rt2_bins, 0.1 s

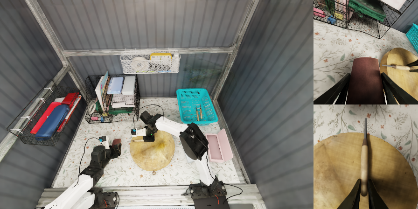R 312 33 64, -3 38 -92, 100 -3 -4, 14. L 279 232 81, 82 -19 -54, -2 -95 31, 66. Camera -100 -36 899, 65 -3 -76, -8 -100 -3

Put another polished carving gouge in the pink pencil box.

0 128 128 127 127 128 128 255 128 126 128 128 128 127 113
